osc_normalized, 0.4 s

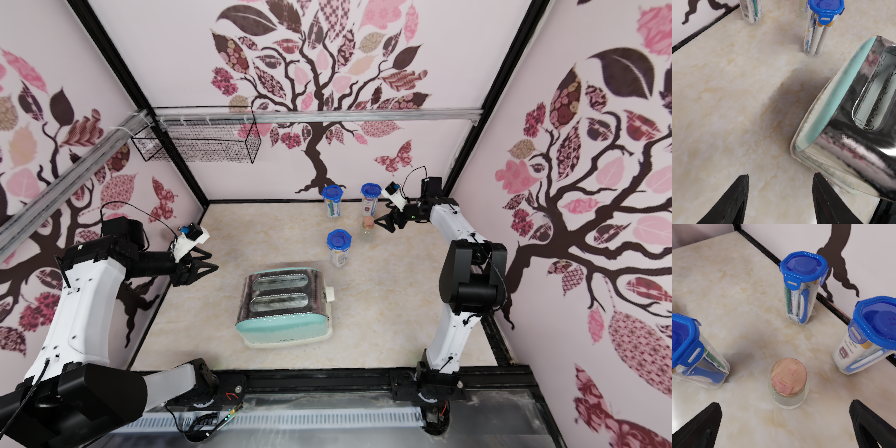R 495 -233 187, 46 70 -55, 82 -56 -3, 91. L 269 288 252, 44 -57 -70, -78 -62 1, 47. Camera -58 -58 796, 64 0 -77, -2 -100 -1

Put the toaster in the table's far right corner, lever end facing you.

[-0.242, 0.157, 0.068, -0.062, 0.034, 0.103, -0.99, 0.000, 0.000, 0.000, 0.000, 0.000, 0.000, -0.02]
